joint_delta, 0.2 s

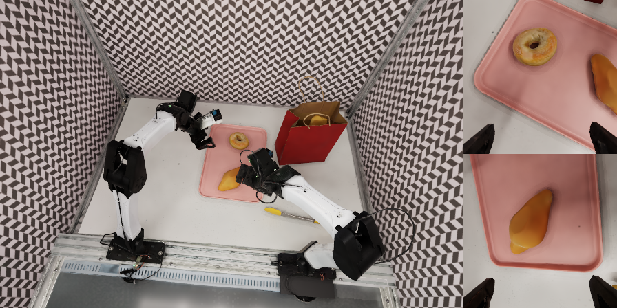R joints 40 79 56 -37 -1 53, 260 -86 130, 35 32 -88, -16 -90 -40, 93. L joints -18 117 100 -48 24 42, 441 89 136, 22 -50 -83, -91 -42 1, 92. Camera -130 -41 975, 51 3 -86, 8 -100 1

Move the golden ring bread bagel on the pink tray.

R500500500500500500501 L499503499496500501501
